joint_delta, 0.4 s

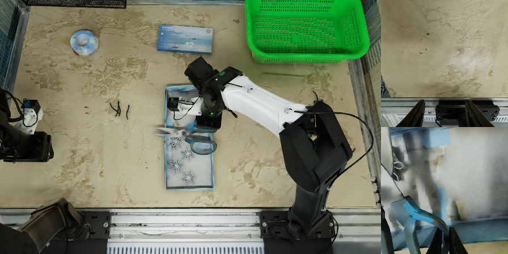R joints 38 113 80 -51 -6 -44, 296 -54 43, 1 14 -99, 99 -13 -1, 8. L joints 23 70 54 -74 0 23, 171 375 127, -1 0 -100, 0 -100 0, 54. Camera 1 -2 870, 31 -1 -95, 0 -100 1

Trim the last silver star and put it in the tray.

R499490513474504503517 L500500500500500500501
